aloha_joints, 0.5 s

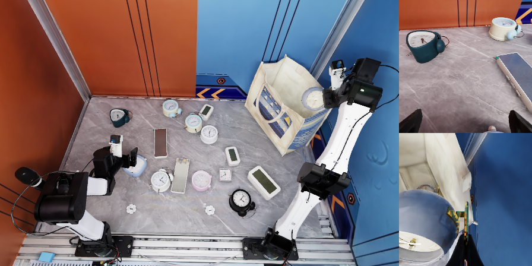R joints -25 119 152 -80 -3 -30, 444 -507 369, 65 -25 -72, -2 -95 32, 3. L joints 3 92 21 47 10 4, 383 290 76, 90 -14 -41, -15 -99 1, 94. Camera -139 -19 964, 57 -2 -82, 1 -100 3
[0.047, 1.599, 0.364, 0.814, 0.183, 0.066, 1.00, -0.437, 2.070, 2.659, -1.391, -0.051, -0.525, 0.03]

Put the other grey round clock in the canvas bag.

[0.047, 1.599, 0.364, 0.814, 0.183, 0.066, 1.00, -0.439, 2.069, 2.676, -1.298, -0.077, -0.528, 0.00]
